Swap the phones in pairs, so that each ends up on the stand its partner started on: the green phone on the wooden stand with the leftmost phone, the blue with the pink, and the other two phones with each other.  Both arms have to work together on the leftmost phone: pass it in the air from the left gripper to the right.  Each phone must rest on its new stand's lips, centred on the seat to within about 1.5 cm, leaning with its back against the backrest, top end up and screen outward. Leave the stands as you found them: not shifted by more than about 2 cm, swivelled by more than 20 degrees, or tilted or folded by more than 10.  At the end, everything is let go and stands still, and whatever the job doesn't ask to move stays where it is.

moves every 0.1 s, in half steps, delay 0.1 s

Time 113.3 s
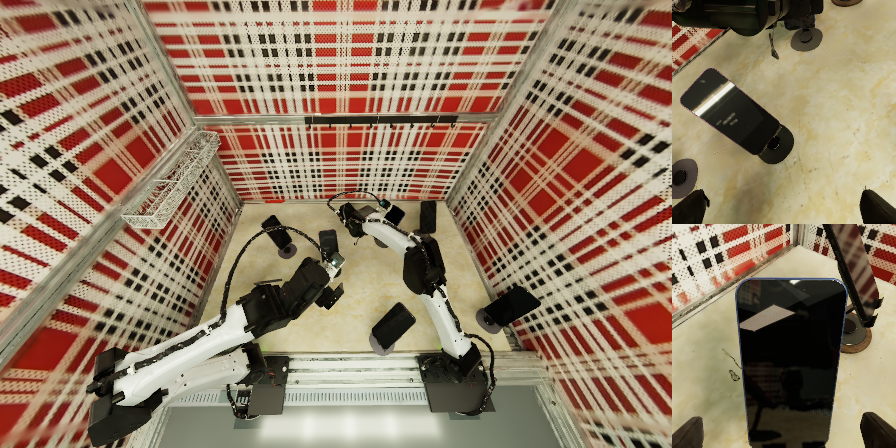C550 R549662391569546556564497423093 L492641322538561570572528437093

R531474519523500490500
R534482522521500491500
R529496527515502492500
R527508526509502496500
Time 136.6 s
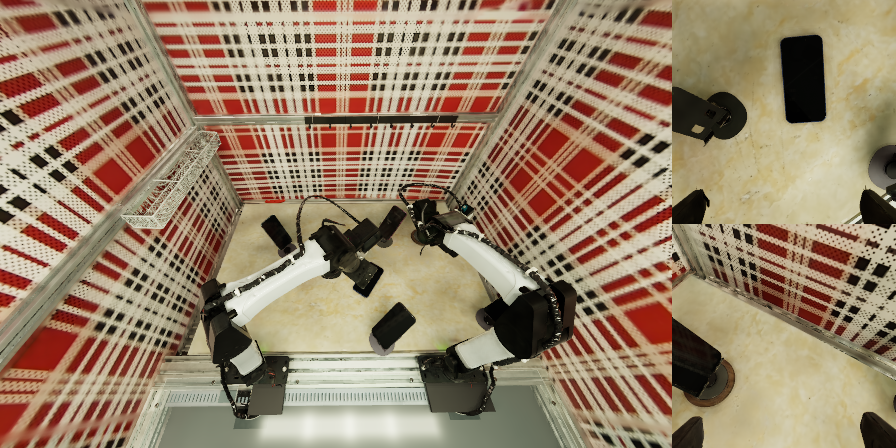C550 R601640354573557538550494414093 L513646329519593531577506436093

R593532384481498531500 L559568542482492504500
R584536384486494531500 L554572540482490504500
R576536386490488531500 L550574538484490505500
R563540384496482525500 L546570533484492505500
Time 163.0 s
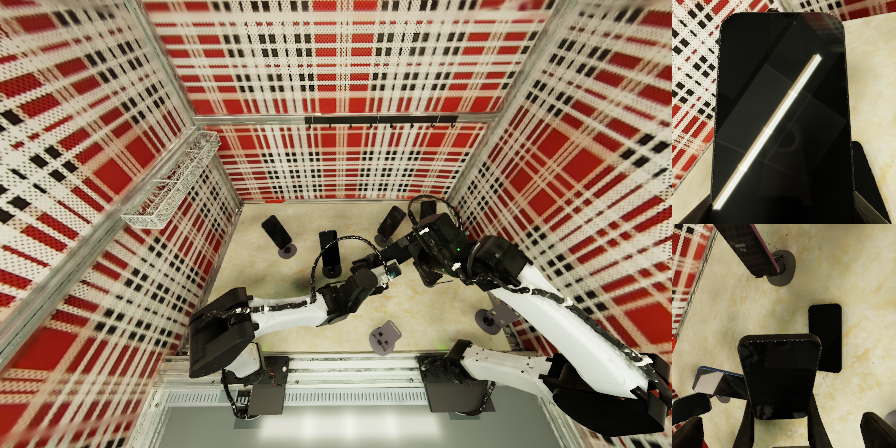C550 R553626330491581558555553436093 L533650335554533577555556438072

L498506499
L499506497
L498504499
L498506499
L498504499
L498506499
L498504499
L498504499
R496512512499498502500 L498504499
R492522523 L498504499
R489540537500496504500 L498504499
R487560545 L501504498
R489564542497494501500 L498504499
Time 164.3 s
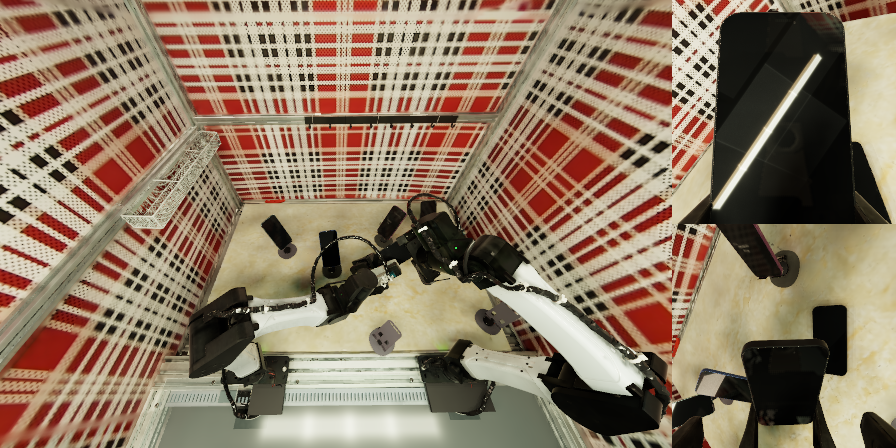C550 R552628333491580559555553436093 L533650335554532577555556438072

R486552535499494502500 L498504499
R487530525501494503500 L500504500
R492518516 L501504498
R495512509
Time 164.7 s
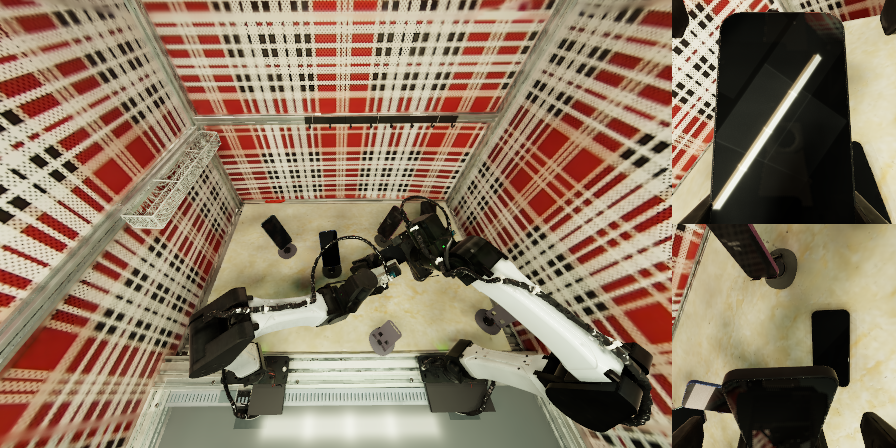C550 R552635337491581558555553435093 L533650335554533577555556438072

R497514505
R498516504
R499516502
R499514502
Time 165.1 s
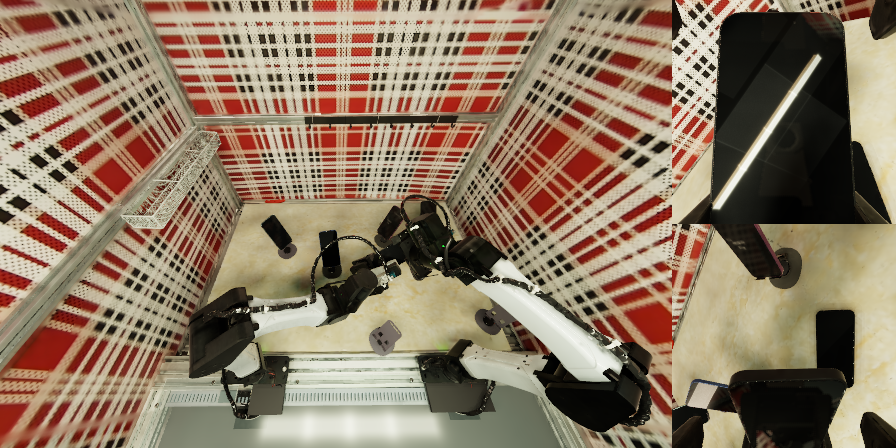C550 R551635338490581558556553436093 L533650335554533577555556438072

R499508502
R496508507
R496514512
R496520516
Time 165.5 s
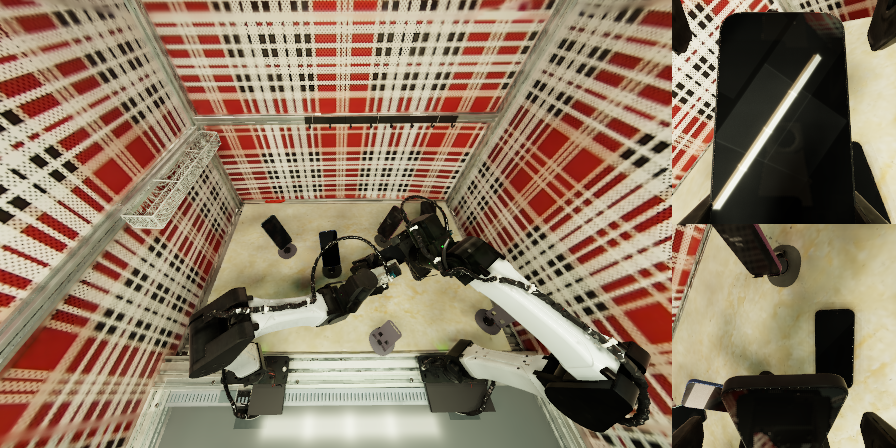C550 R551636338489581558556553436093 L533650335554533577555556438072

R495524518
R496520516
R497518514
R497510510
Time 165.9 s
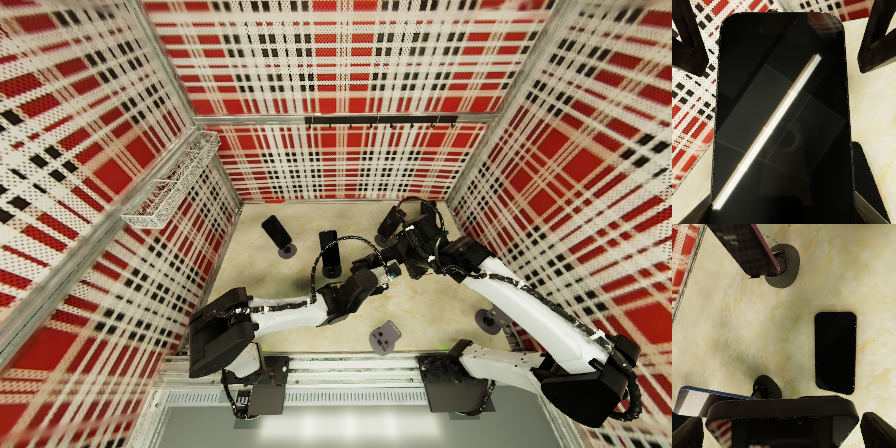C550 R551641341489581557556552436093 L533650335554533577555556438072

R499504506
R498500504
hold
hold
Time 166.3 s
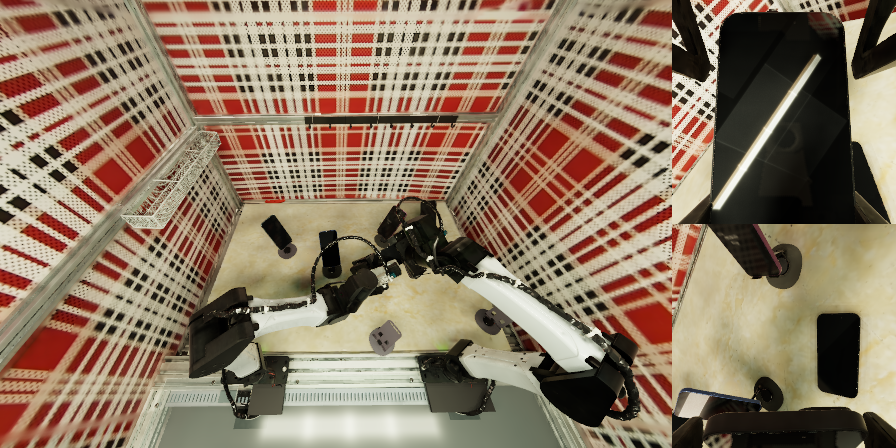C550 R550641342489581558556553437093 L533650335554533577555556438072

hold
R500502500500500500460
R500502500500500500460
R500502500500500500460
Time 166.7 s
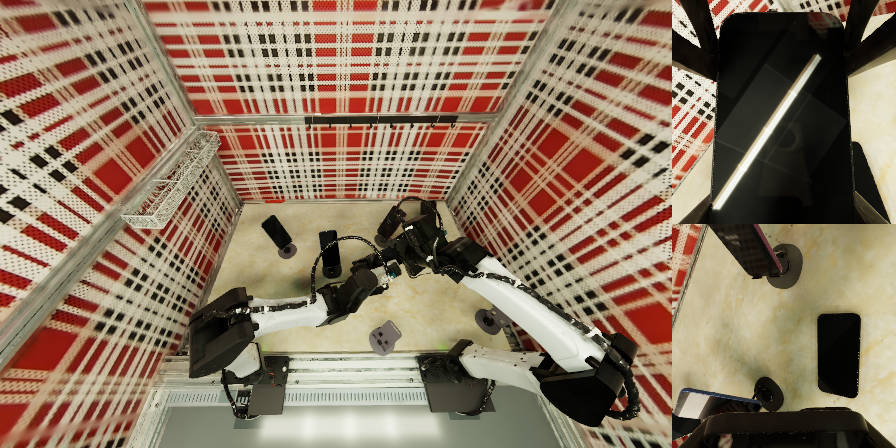C550 R550641342489581558556553437073 L533650335554532577555556438072

R500500500500500500460
R500500500500500500460
R500500500500500500460
hold
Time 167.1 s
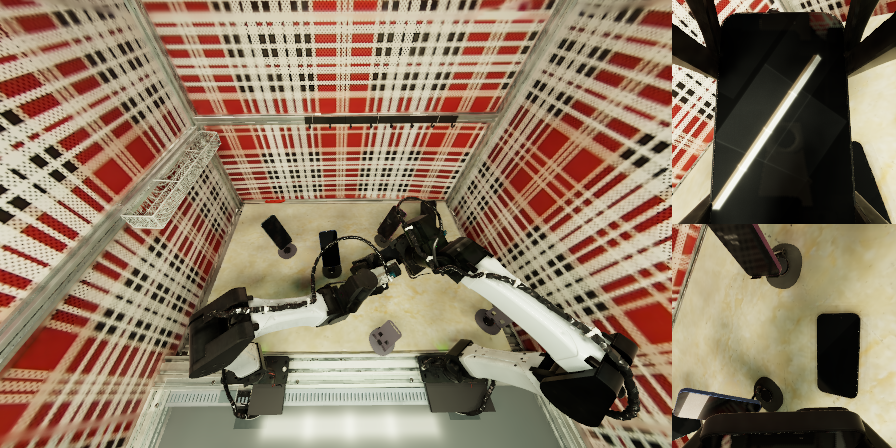C550 R550641342489581558556553437071 L533650335554532578555556438072

hold
L500502500500500500523
L500502500500500500523
L500502500500500500520
R499496502
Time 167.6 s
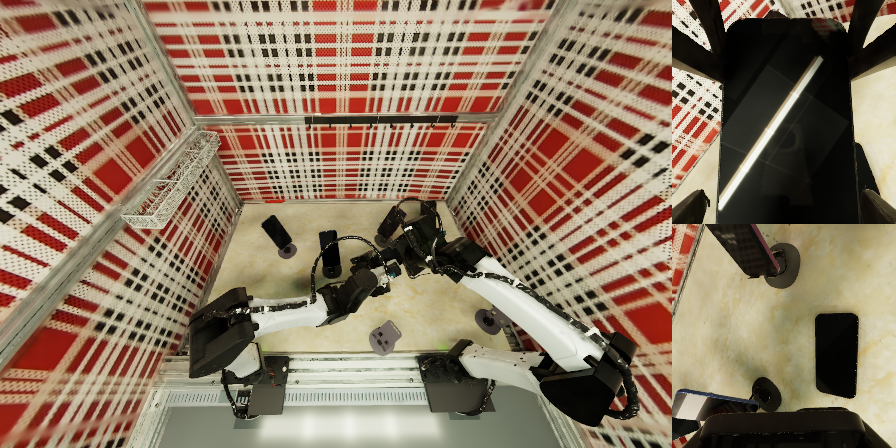C550 R550642341489581557557552436071 L533649335554532578555556438092

R499492502 L498504499
R499492502 L498504499
R499494502 L489494490
R499494502 L481484481501500498500
R499494502 L471480469
R499494502 L463478463500498500500
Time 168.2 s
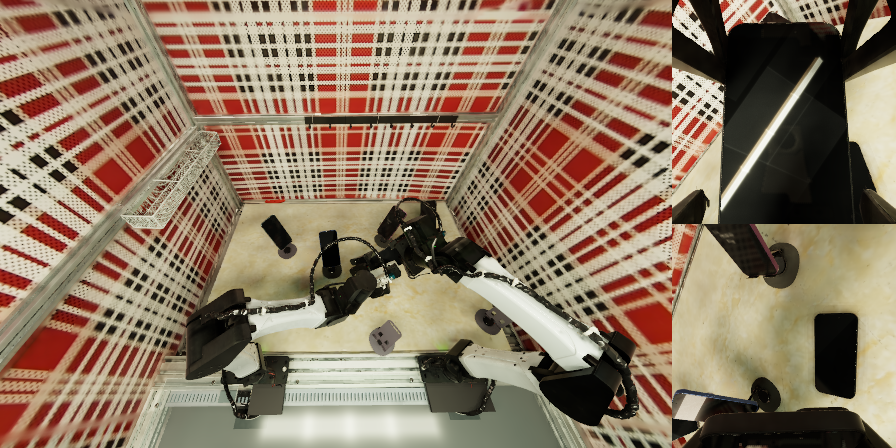C550 R550642341489582557557552436071 L532648332556531577555555438093

R521488502504502497490 L464486456493496505500
R543484504507502495490 L463500451486496509500
R584486504507504488490 L487532477470496518500
R611490500508506481490 L508560506456494524500
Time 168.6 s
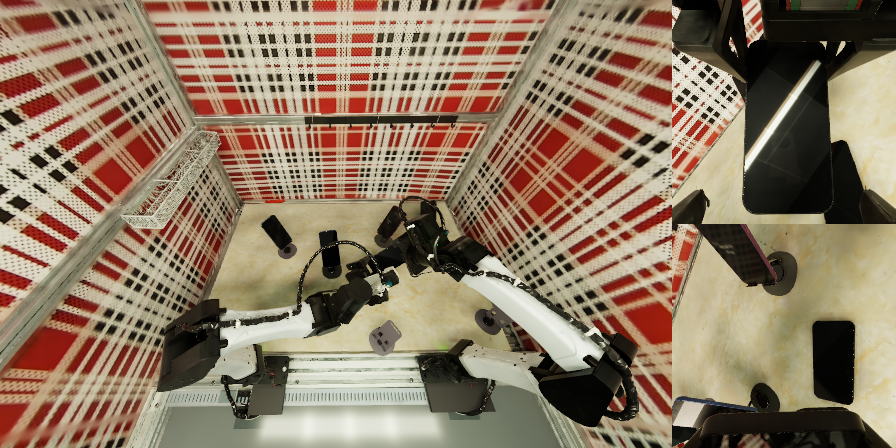C550 R556641343492581559556552436071 L529643324558532575555553435093

R635502488502506474490 L524578528443492527500
R647512478501506469490 L530586534437490526500
R651518462495504466490 L515596528432488525500
R648518451494504465490 L505600521432486525500
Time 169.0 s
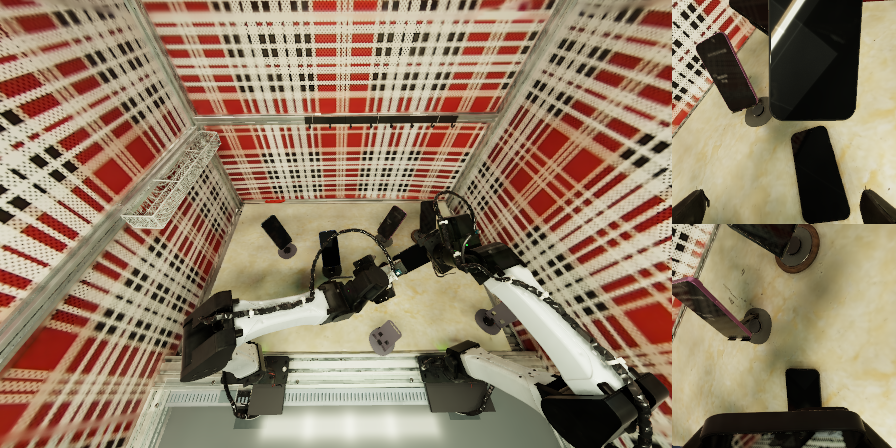C550 R578640342506579561555548432071 L536650329552552568553543427093

R637520437490502463490 L493602512431484525500
R632522429488502462490 L486602509431480525500
R623528413482502461490 L479602505432478523500
R617530406479502462490 L474602502433476524500
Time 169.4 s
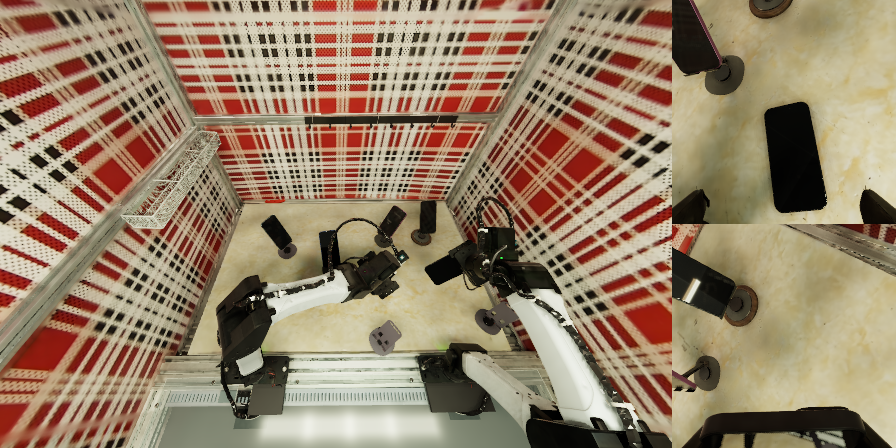C550 R603642333525578557556536425071 L538662334543573552556524420093

R604534392474502464490 L470600498439476522500
R596538386471504465490 L469596495441476521500
R574540385468502470490 L466586491451478520500
R560540391468502474490 L465576489461482518500
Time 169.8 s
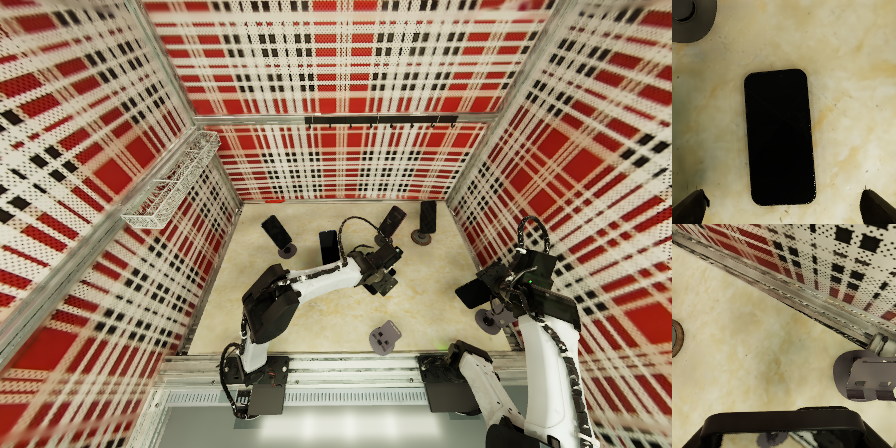C550 R622646314545577545552518417072 L538674336533588535563508422093

R538536416473498483490 L468552488474488516500
R524534438476498490490 L474532489482492513500
R507524470484492496490 L479520493488494510500
R500518491489492499490 L480516496489494508500
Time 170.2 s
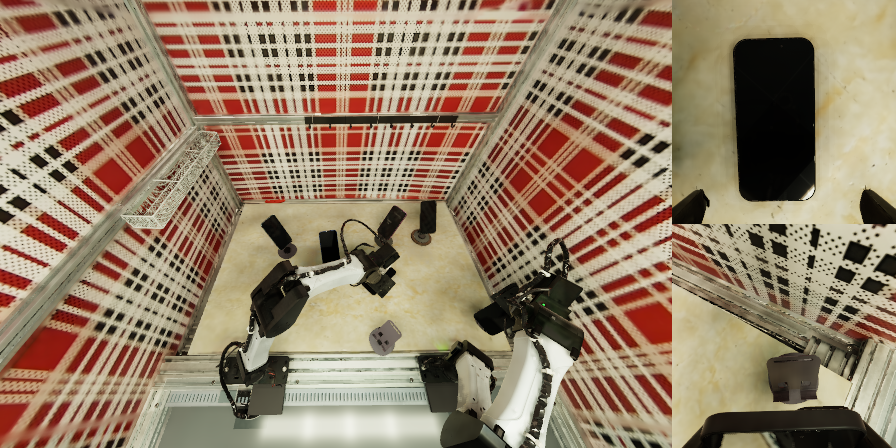C550 R630650300555576534548504412072 L536680335529592528566502425093

R496514500495492502490 L480516499491494509500
R496512503 L480516499491494509500
R496512503 L482516500493496510500
R496510503 L486514497494498508500
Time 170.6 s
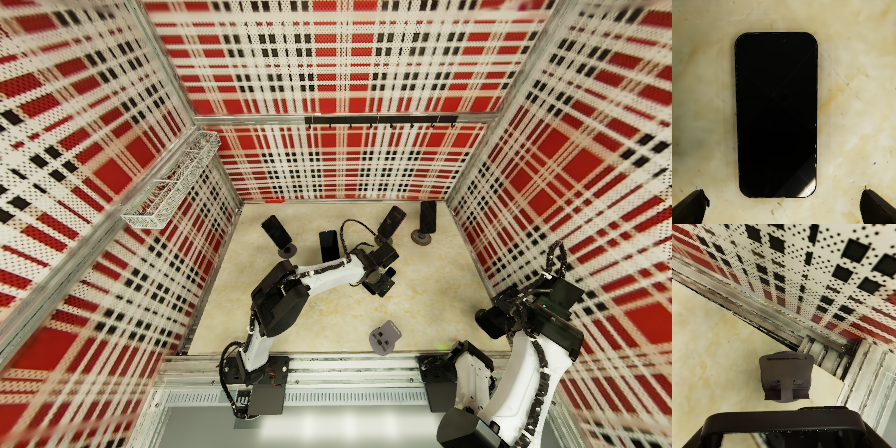C550 R630651299555577533551501414072 L534681335527593526567501426093

R497508501 L490508497495500504500
R499504502 L495502497
hold
hold
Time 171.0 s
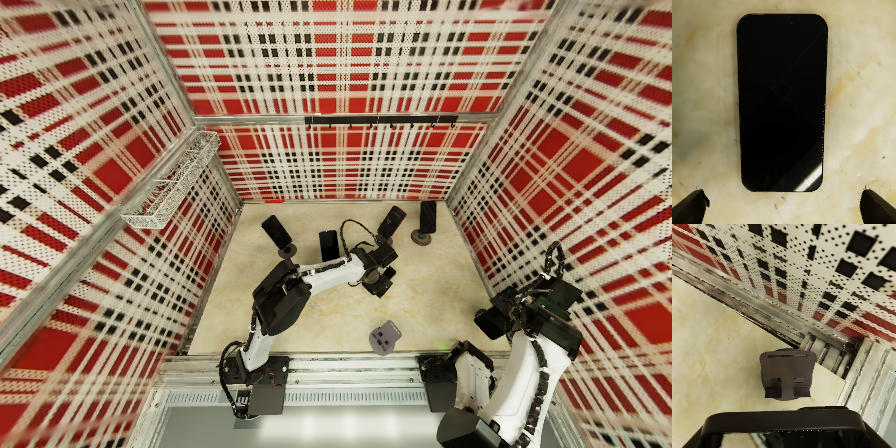C550 R630652299554578533551501414072 L533682334524594524568501426093

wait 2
L522498518505500494500
L540500535511500488500
L560508554516500483500
L569518566519500481500
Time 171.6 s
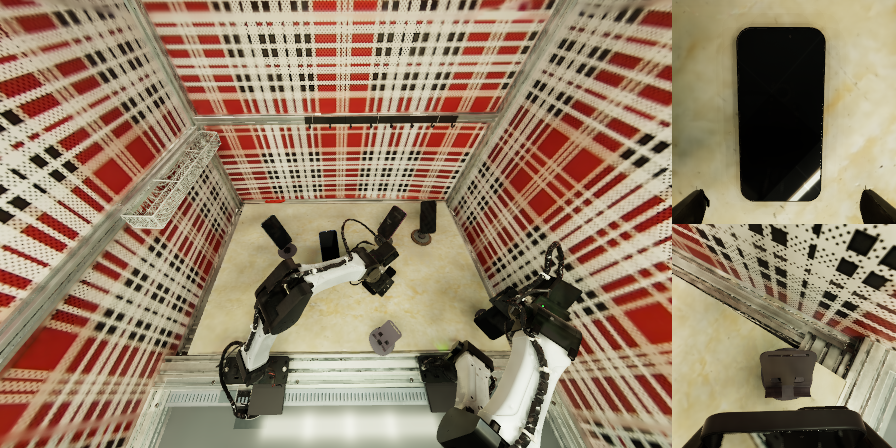C550 R630652299554578533551501414072 L536683336526593525568501426093

L574522570520500479500
L573522572523500478500
L557524559518500482500
L544528546515500488500
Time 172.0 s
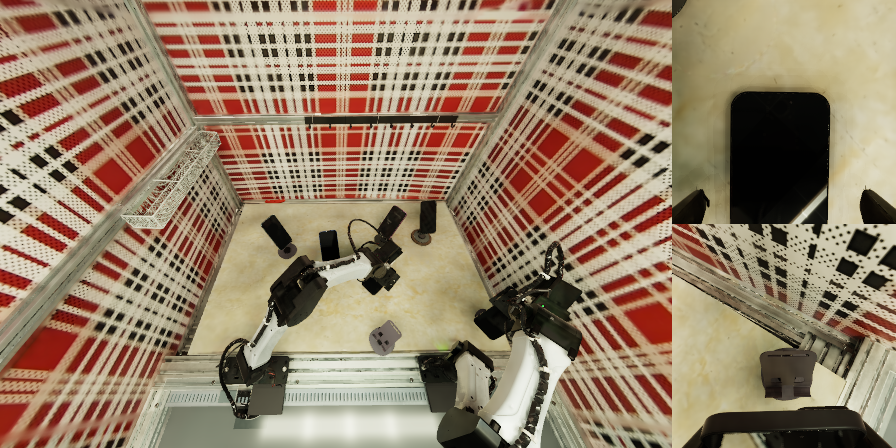C550 R630652299554578533551501414072 L545689345533589530569499427093

L529516531513502493500
L520502522510502494500
L515490519510502494500
L515486519510502494500
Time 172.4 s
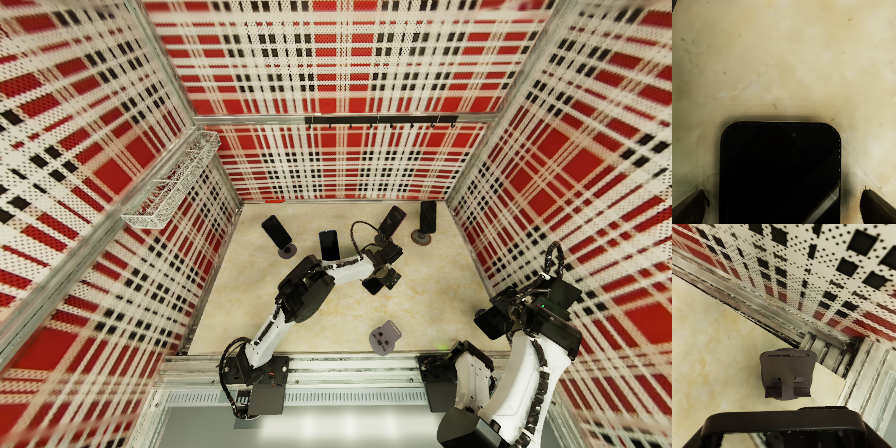C550 R630652299554578533551501414072 L547693347534588532569499427093

L514486516509502496500
L512488515509502496500
L510492512508502497500
L503500506
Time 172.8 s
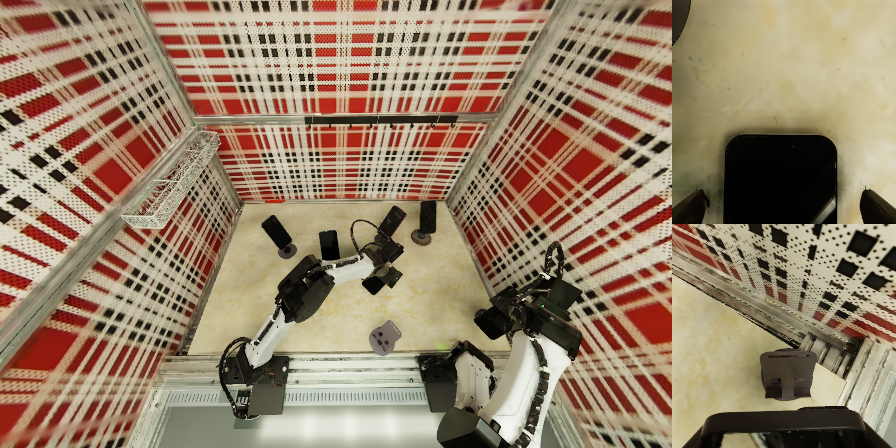C550 R630652299554578533551501414072 L549691349537586534568500427093

L507508508503500499500
L512512511
L511524510
L507530508
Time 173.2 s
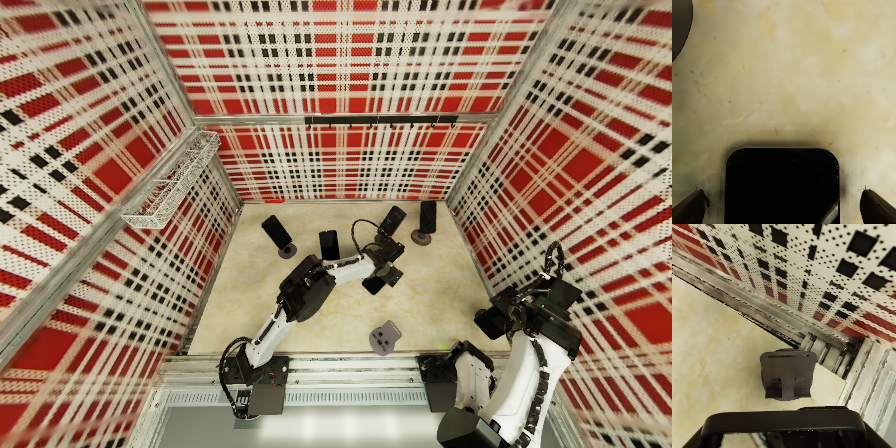C550 R630652299554578533551501414071 L551692350537586535568501427093

L501522503
L499512502
hold
hold
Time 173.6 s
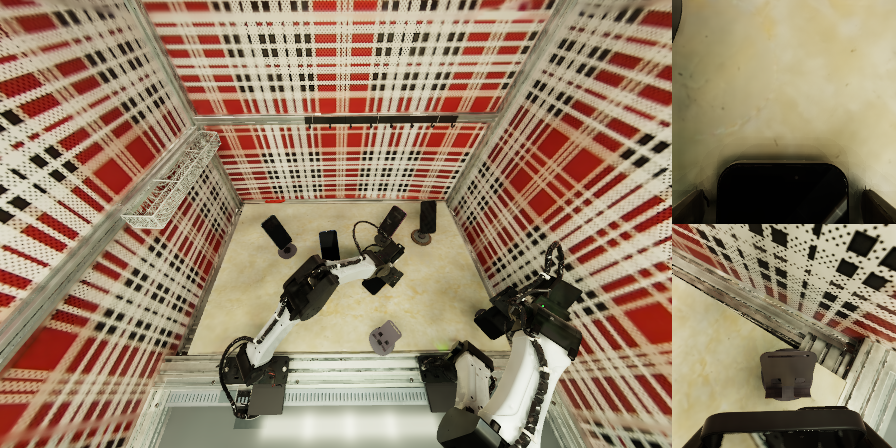C550 R630652299554578533551501414071 L551695351537586536568501427093

L496504498
L497504496
L497504496
L497504496
L497504496
L497504496
L497504496
L497504496
L497504496
R519488512504500493490 L497504496499500502460
R537478524508500489490 L497504496499500502460
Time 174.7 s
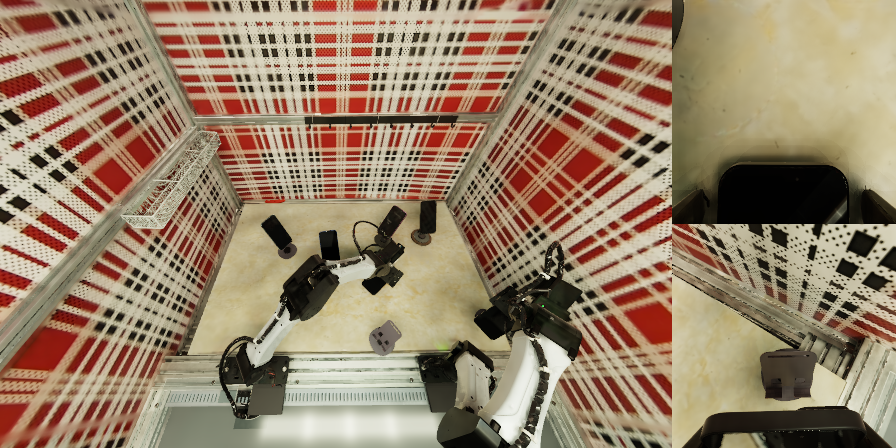C550 R630652299554577533551501414071 L551695352538585536568501427083

R565470536509500482490 L497504496499500502460
R584464542512500477490 L497504496499500502460
R580474542511498479490 L497504496499500502460
R569480541512496481490 L496504498499500502460
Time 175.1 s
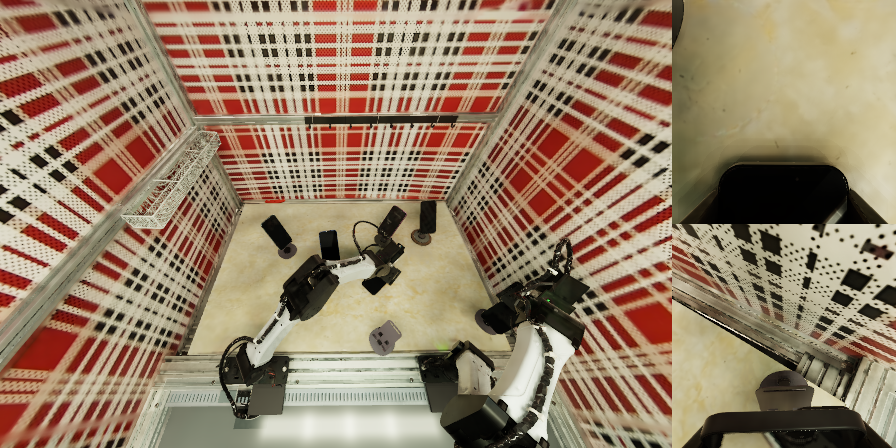C550 R638651303558575533549500413071 L551695352538585536568501427071

R550498533509496487490 L500476500
R538510527507496490490 L504446502501500498490
R521516516505496491490 L497422494
R507516508506498492490 L493400487503500499490
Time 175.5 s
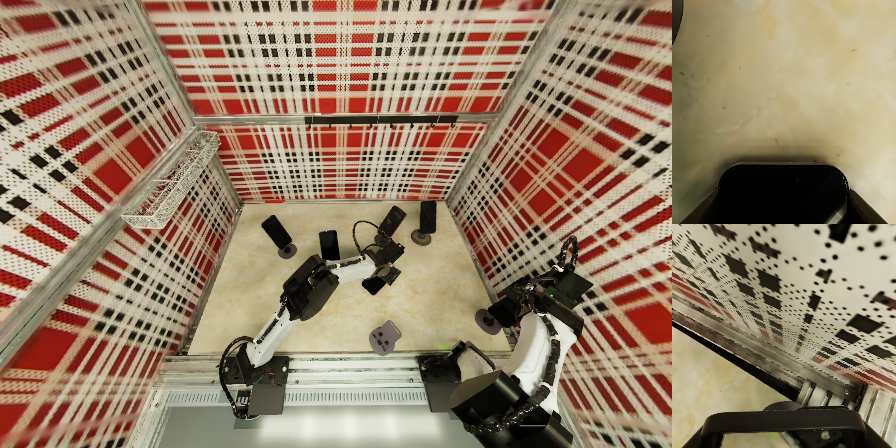C550 R646654307560572534549500413071 L551695351537586535568501427071

R499514502507498490490 L485368465505500496490
R496512500506498492490 L478336448509500491490
R497510501504498493490 L472316424515500485490
R497516501 L467316404516502483490
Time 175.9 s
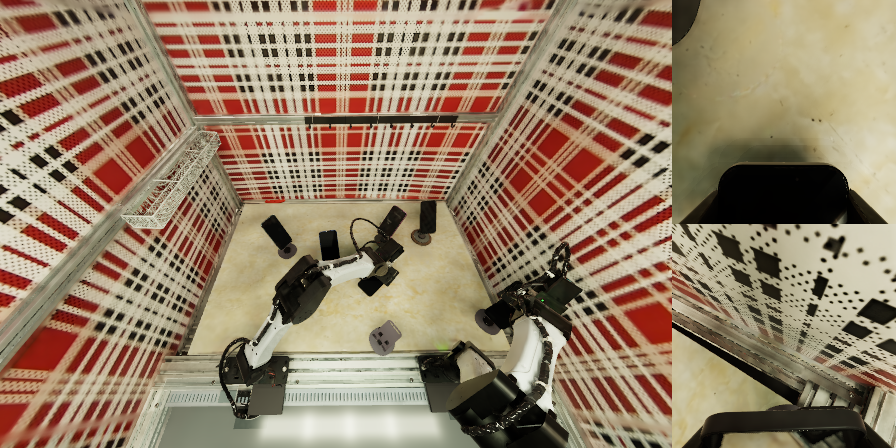C550 R645659307561571535550500413071 L545686346533588534568503427071

R498516499 L463336390516502483490
R495516497 L458356387513500484490
R493516496495498504490 L455374384513500484490
R493516496495498504490 L453382383514500482490
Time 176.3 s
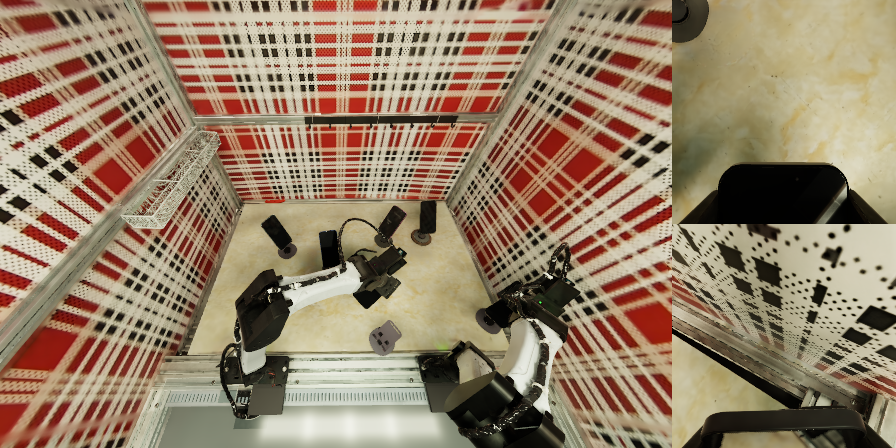C550 R646658308563568537550501413072 L539666327538585537565504424071

R493518496495498504490 L453386378516500479490
R493516496495498504490 L452388377518500475490
R493516496495500504490 L453392378518500471490
R494516495495500504490 L451398382517500468490
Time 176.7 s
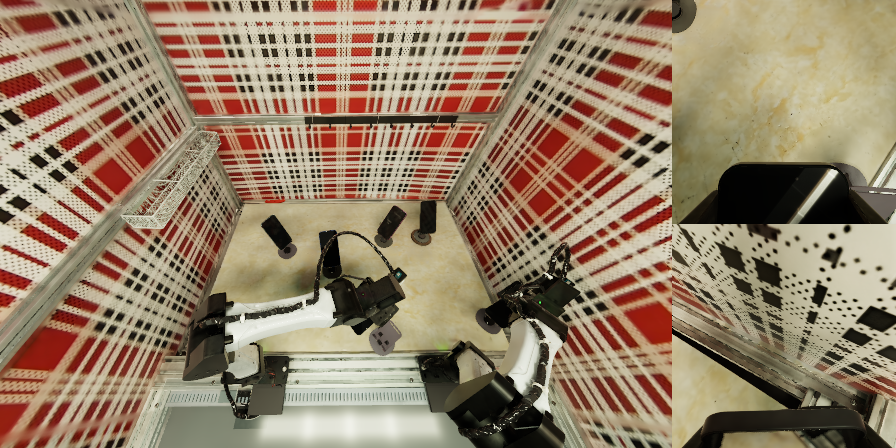C550 R646658308563568537550501413071 L532653304545580539561505421071

R494516495495500504523 L454406394514498465490
R494516495495500506523 L457414405510498464490
R494514495495500506521 L468432431507496470490
R500494500 L478448452506496476490
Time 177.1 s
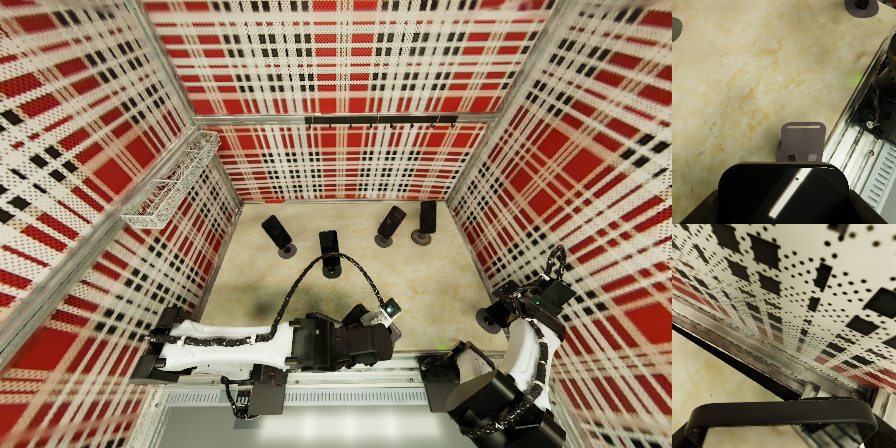C550 R645662307561571535550500413092 L525643284558571540555502417071

R493462496505500494500 L489462483505492482490
R483444489506500492500 L494468499503492486490
R464420479505500494500 L498466508503492486490
R451406472505502496500 L498464508503492486490
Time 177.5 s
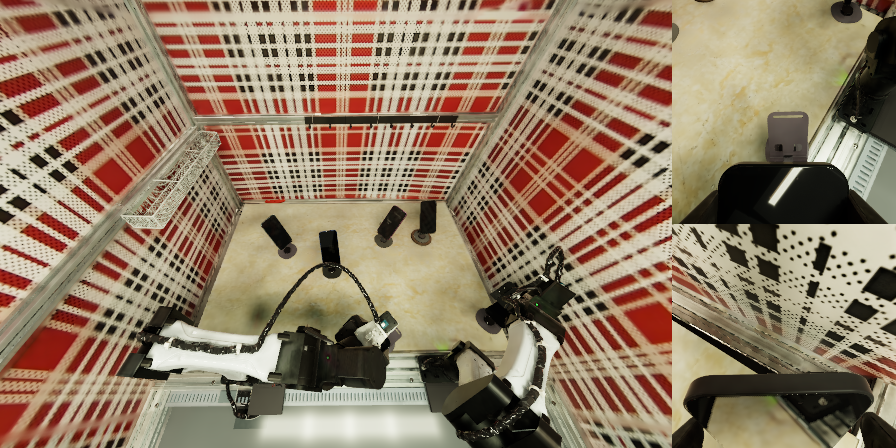C550 R642659305561571536551500414093 L523642279560568541555501417071

R443396466 L499464506501494485490
R439398457 L500464504500496487490
R452424459498506504500 L501468503500496487490
R462448464495506504500 L504476502500498491490
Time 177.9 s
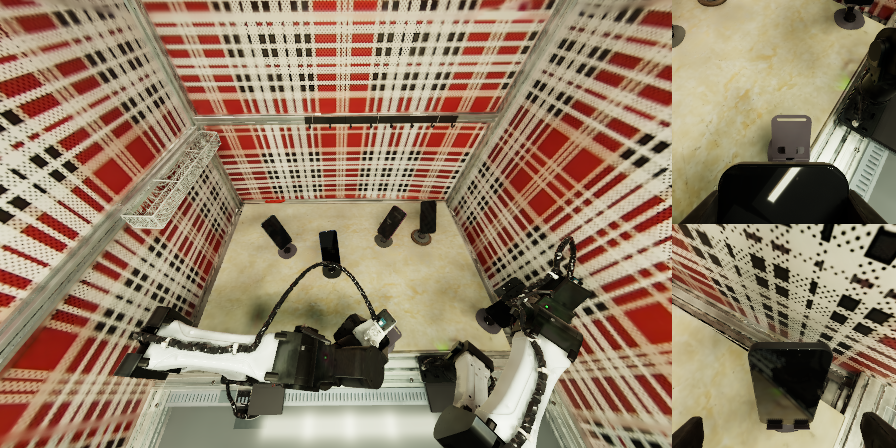C550 R634643302563567539552501415093 L522640280561567543557500418071

R477482474495506506500 L507484499501498494490
R487490482495506504500 L507488499
R498488487 L507488499
R501482494 L507490499
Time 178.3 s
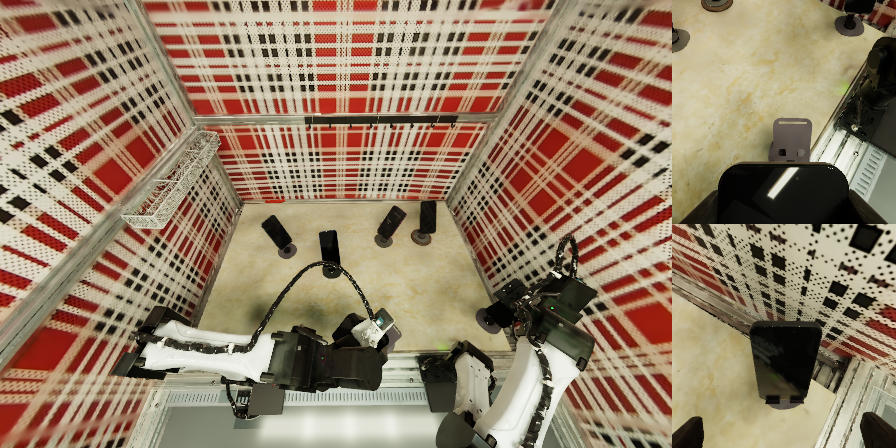C550 R630641299561571536552499415093 L522639280562565544558500418071

R504478497504504497500 L507490499
R505476498505504496500 L505492498
R504480500505504496500 L504494500
R504490500
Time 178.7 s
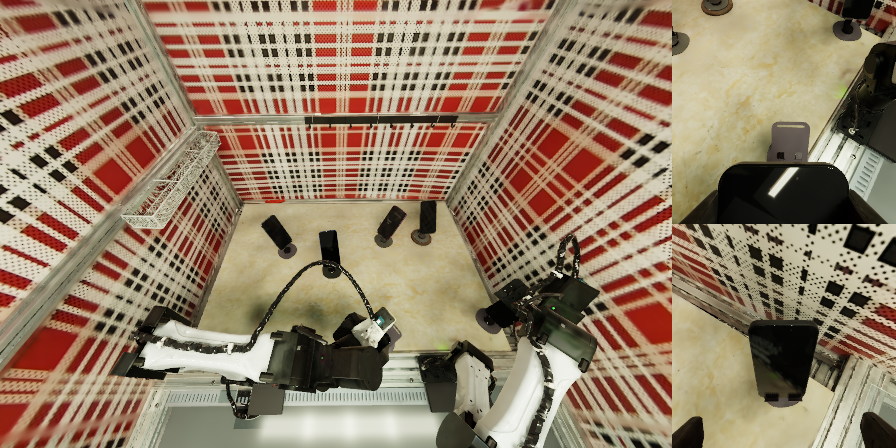C550 R630639298562570536551499414093 L523637280563564544558499419071

R503496499
hold
hold
hold
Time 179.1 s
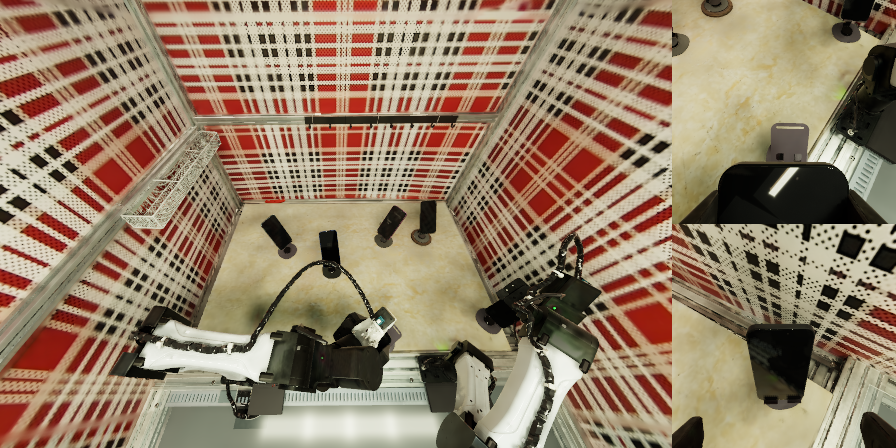C550 R630638298563569536550500413093 L523637280563564544558499419071

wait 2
L520502501503502495490
L537502506506504489490
L559508513509504482490
L572518518513504480490
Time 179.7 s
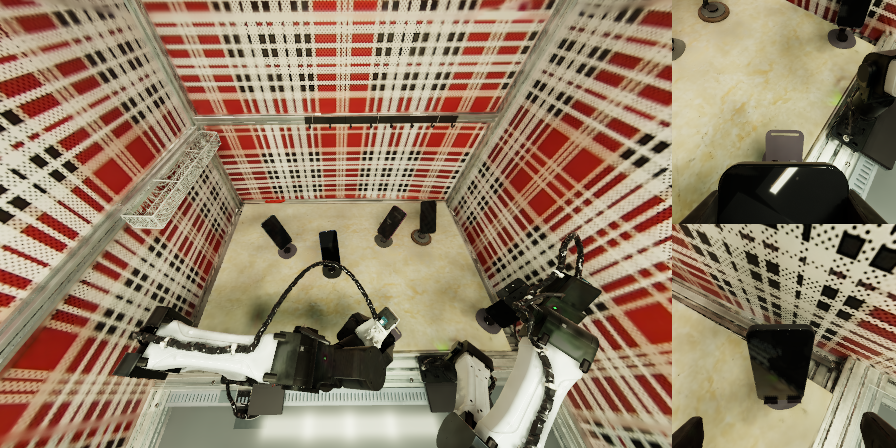C550 R630638298563569536550500413093 L526636279566561543557497418071

L573528525516502479490
L570530530518502478490
L564522534519502476490
L559514533521502473490
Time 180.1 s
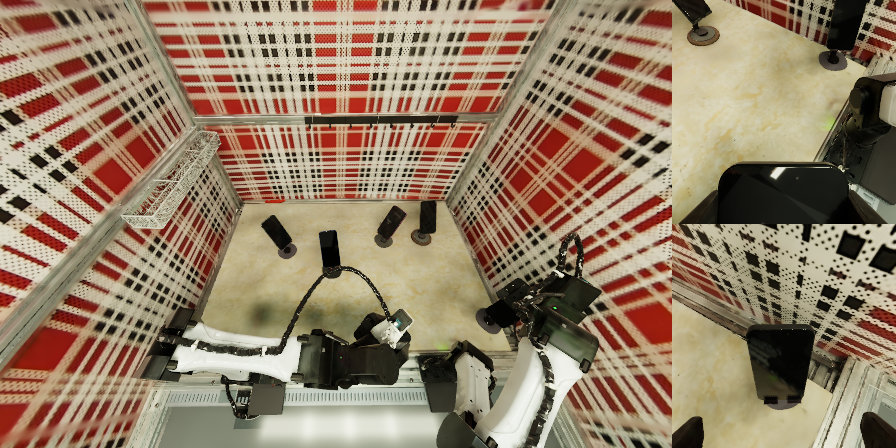C550 R630638298563569536550500413093 L537641282571553546556496417071

L554508535521500473490
L547508536523500474490
L539506537523498474490
L531504539524498472490
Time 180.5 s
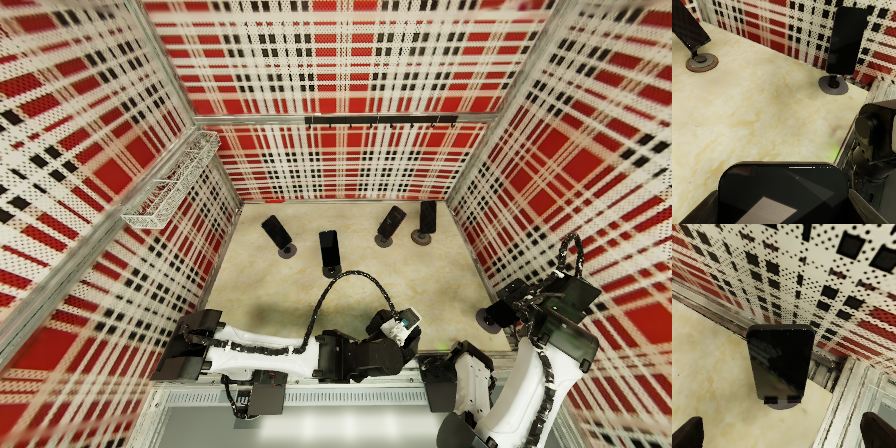C550 R630638298563569536550500413093 L545645287576541550556498417071

L523506537523498474490
L516504538523498474490
L516510533517498480490
L518514530513498484490
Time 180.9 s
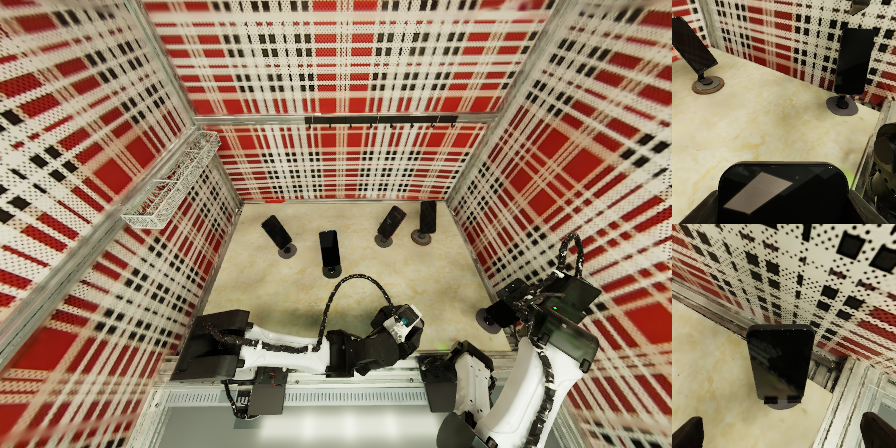C550 R630638298563569536550500413093 L550648292579528555557500418071

L517524523508500489490
L513534518506502492490
L500536509505502494490
L489538499505504496490
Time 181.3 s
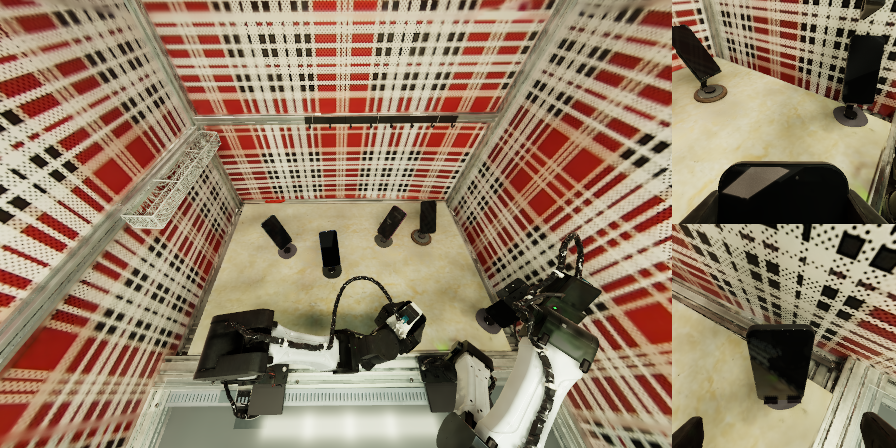C550 R630638298563569536550500413093 L553653296578523558559500419071

L481534492
L481532490
L482528491
L482530491502504501490
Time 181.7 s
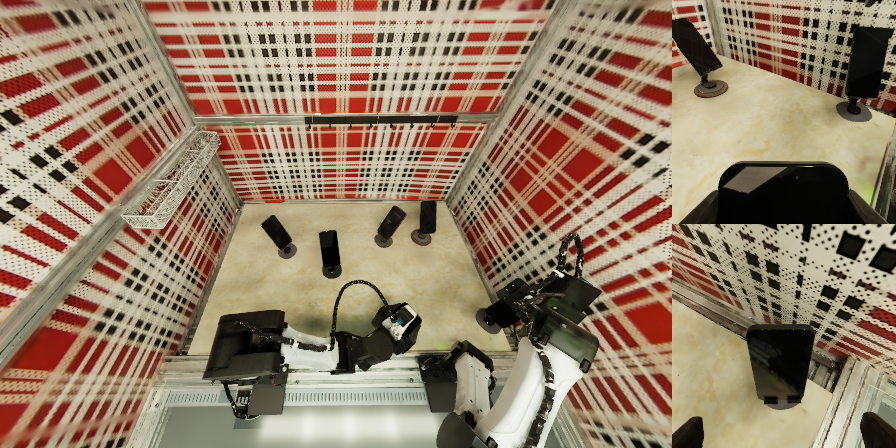C550 R630638298563569536550500413093 L551657296579522558559500419071

L486524493
L489516492
L490512493
L490512493
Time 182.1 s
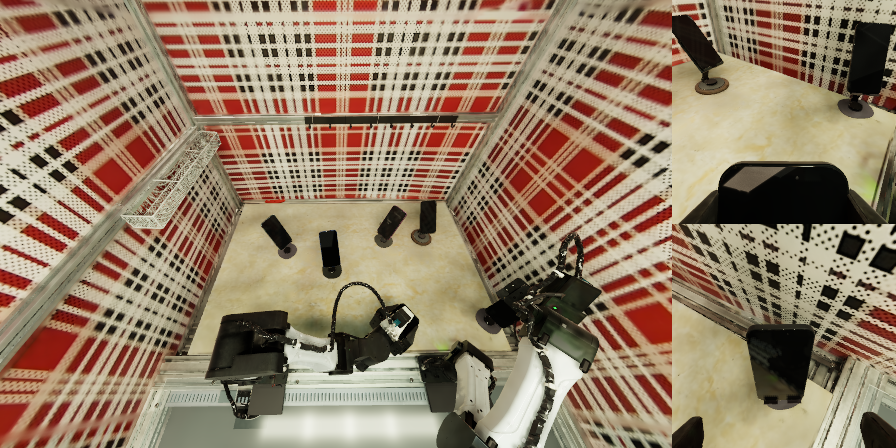C550 R630638298563569536550500413093 L550659296579521558559500420071

L490514493
L490514493
L495512493
L497510494
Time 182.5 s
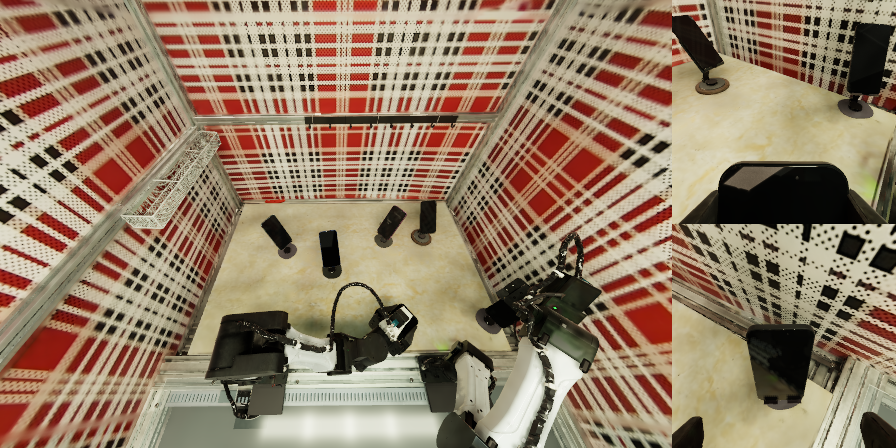C550 R630638298563569536550500413093 L550659295579520558559499419071

L498510495500502504523
L498512495500502504523
L500512496500502504520
L498510499
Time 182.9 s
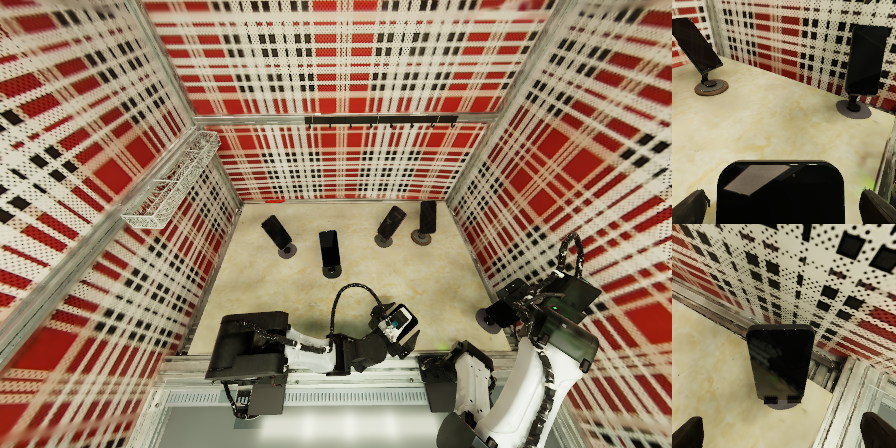C550 R630638298563569536550500413093 L549659295579520557559500419092

L500508500
L499508502
L485498494
L472490485500498500500
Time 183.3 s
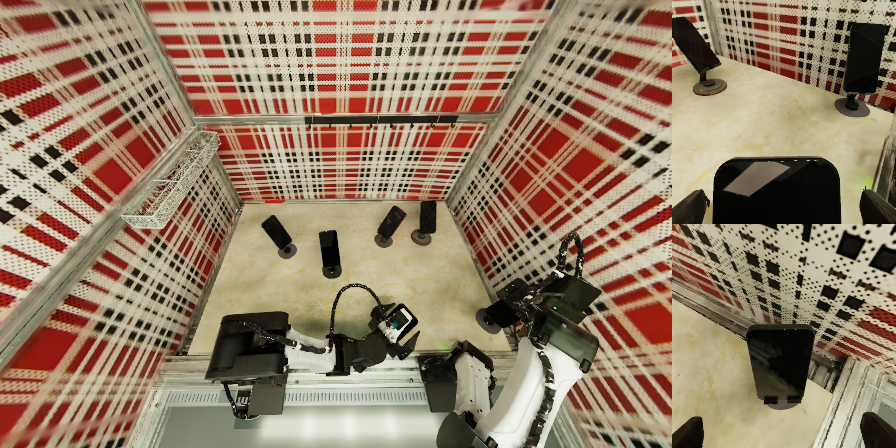C550 R630638298563569536550500413093 L549660294580520557558500419092

L446480469
L429462458499496497500
L420442455500494496500
L419436457499492497500
